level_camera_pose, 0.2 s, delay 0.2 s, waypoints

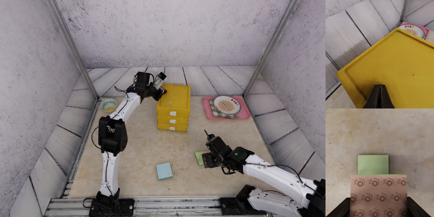R 243 784 351, -7 89 45, 98 -2 20, 74. L 4 636 703, 70 48 53, 60 2 -80, 0. Camera 872, -1 75 66, 100 1 0
R561696338493589545598498520074 L501659426570548553560502420000

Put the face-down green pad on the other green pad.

R560698338491588546598499521055 L501662425570550551559500419000
